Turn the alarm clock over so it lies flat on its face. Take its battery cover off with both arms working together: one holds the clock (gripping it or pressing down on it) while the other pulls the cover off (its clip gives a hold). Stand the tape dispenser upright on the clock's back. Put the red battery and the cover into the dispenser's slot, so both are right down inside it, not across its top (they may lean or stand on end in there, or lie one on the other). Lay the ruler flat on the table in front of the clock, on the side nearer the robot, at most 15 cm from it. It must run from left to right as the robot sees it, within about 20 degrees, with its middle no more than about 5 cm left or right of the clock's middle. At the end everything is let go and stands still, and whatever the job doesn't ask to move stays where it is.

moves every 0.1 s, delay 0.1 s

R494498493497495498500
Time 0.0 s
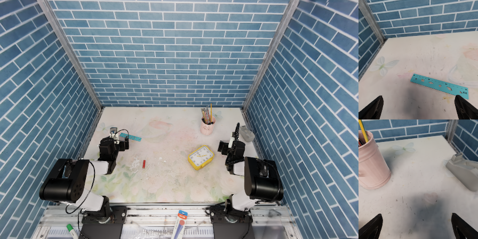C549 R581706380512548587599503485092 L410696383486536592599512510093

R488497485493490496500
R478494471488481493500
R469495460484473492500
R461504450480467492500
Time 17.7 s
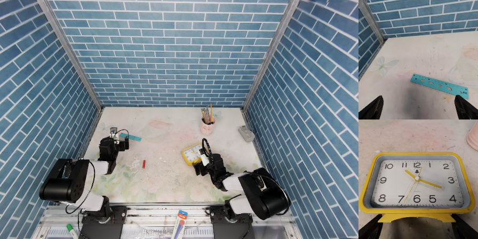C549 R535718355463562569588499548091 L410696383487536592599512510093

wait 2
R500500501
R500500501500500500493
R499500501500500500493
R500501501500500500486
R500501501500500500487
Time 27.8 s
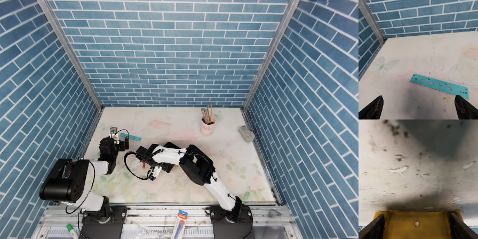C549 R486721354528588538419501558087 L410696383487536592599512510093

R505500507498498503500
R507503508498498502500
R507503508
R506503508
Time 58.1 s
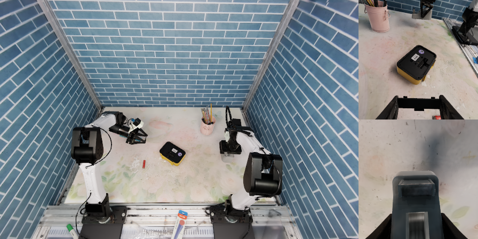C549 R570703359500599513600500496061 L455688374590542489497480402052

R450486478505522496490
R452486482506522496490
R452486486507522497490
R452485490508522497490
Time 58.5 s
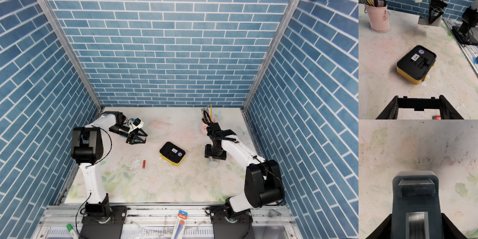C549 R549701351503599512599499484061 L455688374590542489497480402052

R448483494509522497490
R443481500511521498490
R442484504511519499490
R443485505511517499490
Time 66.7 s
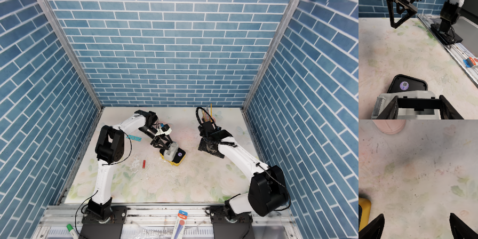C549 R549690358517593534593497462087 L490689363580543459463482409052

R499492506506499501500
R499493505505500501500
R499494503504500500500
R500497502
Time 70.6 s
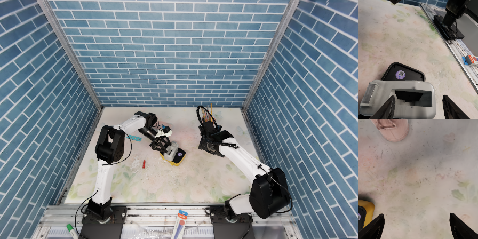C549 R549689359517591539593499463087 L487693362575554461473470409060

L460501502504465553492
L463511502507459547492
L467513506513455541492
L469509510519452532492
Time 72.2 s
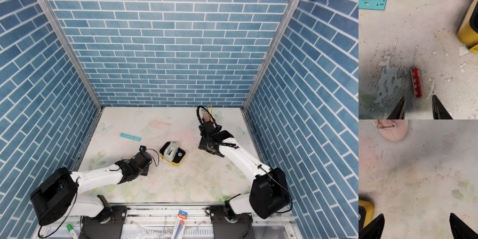C549 R549689359517591539593499463087 L450714345500581558599507490034

L496491508517487493500
L499486510514491495500
L501484511512493496500
L502482512511494497500
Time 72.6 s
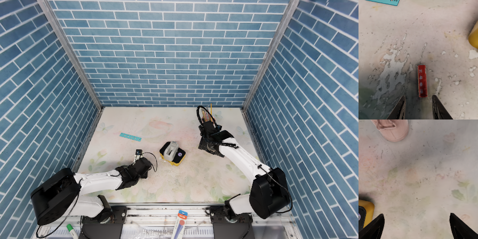C549 R549689359517591539593499463087 L449716344498577564600503500034

L502483512510495497500
L502483511510496498500
L502484511510496498500
L501485510509496498500
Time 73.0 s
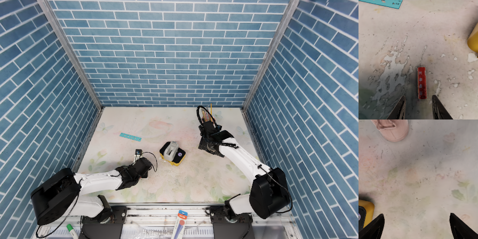C549 R549689359517591539593499463087 L449715345498575566600502501034

L500488508507497498500
L500491506505498499500
L500495503
hold
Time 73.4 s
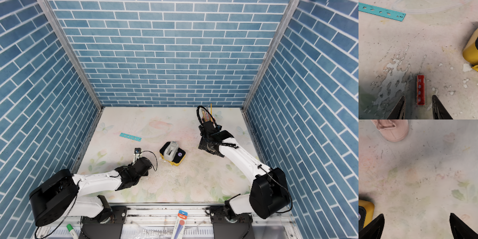C549 R549689359517591539593499463087 L449712347497571571600500504034

hold
hold
hold
L506507502501503498500
L511514504502505496500
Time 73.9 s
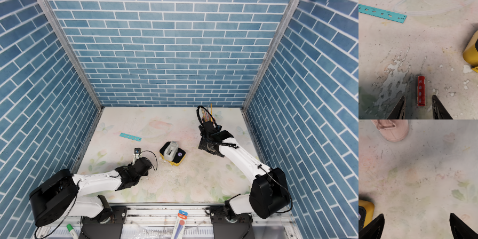C549 R549689359517591539593499463087 L449712348497570572600500505034

L508523503501505498500
L504530499499504500500
L502526498498503500500
L502521498498502500500
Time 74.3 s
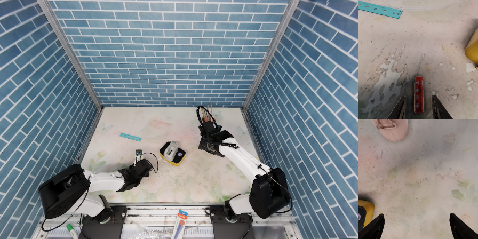C549 R549689359517591539593499463087 L450718348498569572600499503034

L502515498498502500500
L500513497497502500500
L499511496497502501500
L499511495497502501500
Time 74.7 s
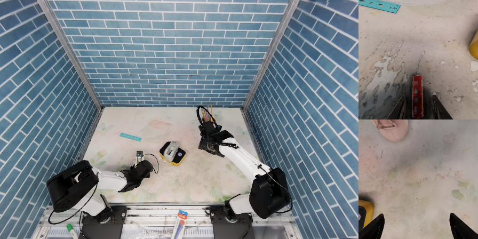C549 R549689359517591539593499463087 L450720348499569573600499503034

L498510495497502501492
L498510495496502502492
L498509495496502502470
L498509495496502502473
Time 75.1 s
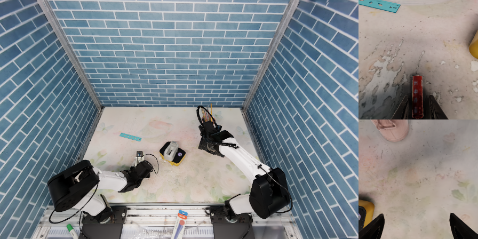C549 R549689359517591539593499463087 L450721348499568573600498503020

L498508496497502502488
L498508495497502502488
L498508495497502501488
L497508494496501501490
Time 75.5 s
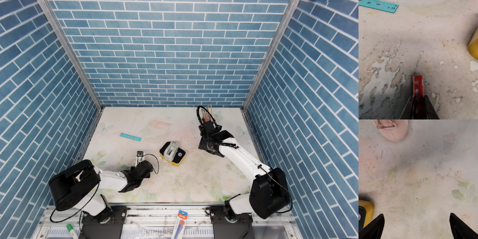C549 R549689359517591539593499463087 L451721349500568573600498502013

L497507494496501502490
L497507494496501502490
L497507495496501502490
L497506495497501502490
L498506495497501501490
L498506495497501501490
L498506495497501501490
L498506496497501501490
L498506496497501501490
L498506495497501501490
L498506495497501501490
L498506495497501501490
L498506495497501501490
L496502494496501502490
L495498493495501503490
L496484492494502504490
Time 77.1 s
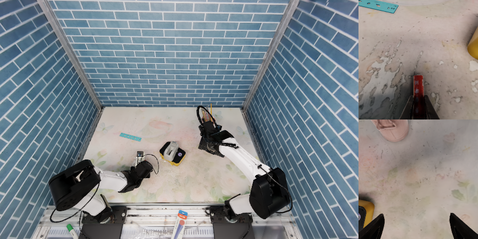C549 R549689359517591539593499463087 L451721348500568573600498501013

L497471493493502505490
L510461498488506507490
L523454506485509508490
L534447513483511507490
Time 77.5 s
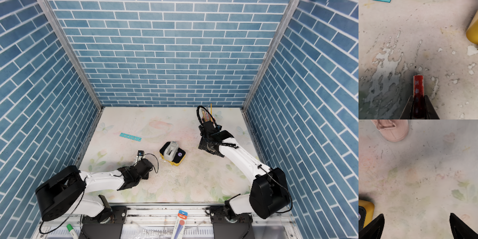C549 R549689359517591539593499463087 L452717344500579562600505494013

L534448512481511508490
L531452510481510508490
L530452511482510506490
L531455514484509504490
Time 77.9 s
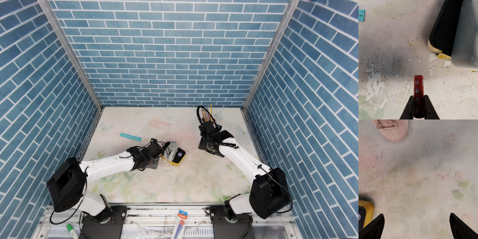C549 R549689359517591539593499463087 L466703348502591542598507480013

L533457517486509502490
L534467519487509501490
L535475520488508500490
L529481521492506499490
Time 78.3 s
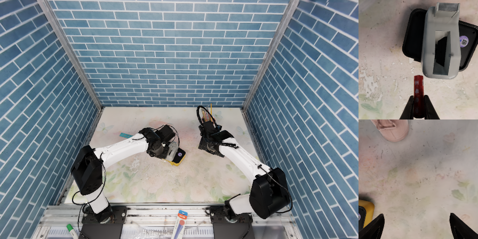C549 R549689359517591539593499463087 L479694353503597522595504469013

L525483521496504499490
L517483520
L513483521505500497490
L507484519507499497490
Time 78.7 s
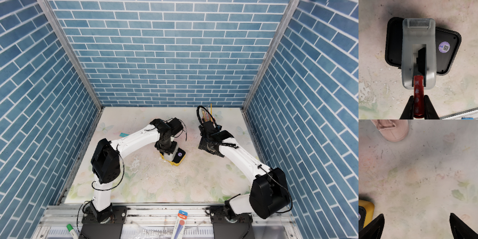C549 R549689359517591539593499463087 L487693356504599510593500464013

L504484518508499497490
L504483519509499497490
L505483520510499497490
L505483520510498497490
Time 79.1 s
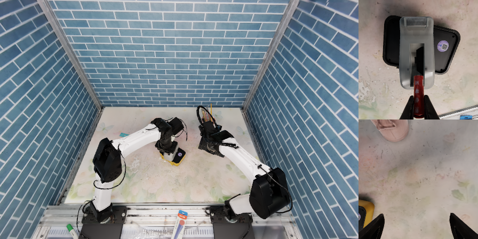C549 R549689359517591539593499463087 L488693356504600508593500463013

L505484520510498497490
L503486518509498498490
L501491514507499499490
L501494509505499499490
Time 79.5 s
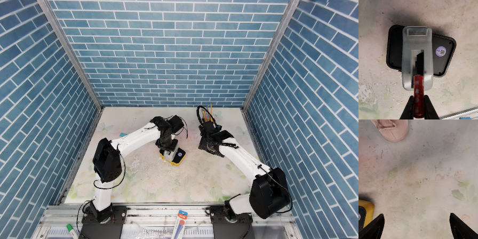C549 R549689359517591539593499463087 L488691359505599512593500464013

L501496505503499499490
L501496502
L501497501
L501497500
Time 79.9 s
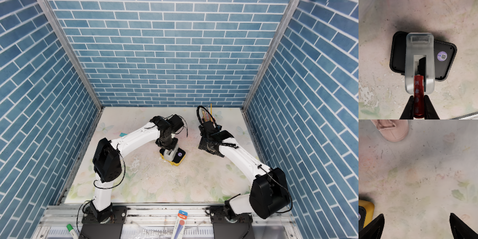C549 R549689359517591539593499463087 L488690360505599516593501464013

L501497499
L501497499
L501498499
L501498499
L500498499
L500498499
L500498499
L500498499
L500498499
L500498499
L500498499
L501505500
L502513500
L501520500
L500527499
L500525499
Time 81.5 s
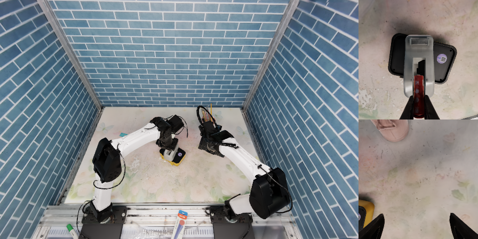C549 R549689359517591539593499463087 L489693361506598516593500465013

L501521500
L501515500
L500512499
L500509499499501500514
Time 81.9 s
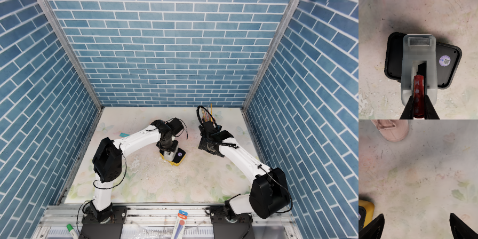C549 R549689359517591539593499463087 L489697361506598517593500464013

L499509498499501501513
L498509497499501501511
L497509496
L498508497
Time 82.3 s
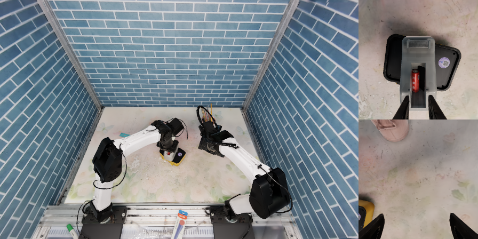C549 R549689359517591539593499463087 L489698361507598517593500464025

L500503498
hold
L500500499
hold
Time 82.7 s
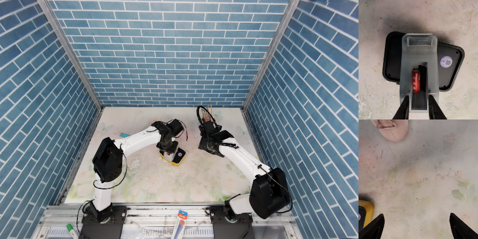C549 R549689359517591539593499463087 L489699361506598517593500464025

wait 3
L499492499499500501500
L498484498
L484475507500489501500
L472469517501479501500
L449480531503462502510
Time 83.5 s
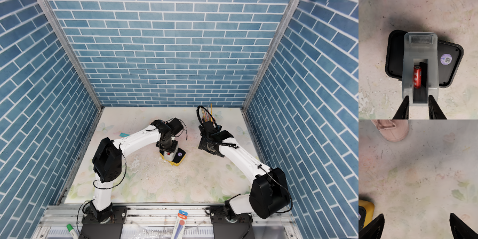C549 R549689359517591539593499463087 L487696361505599516594501467025

L431493543506450503510
L421509546507444504511
L419520544507442505506
L422525543507443505509
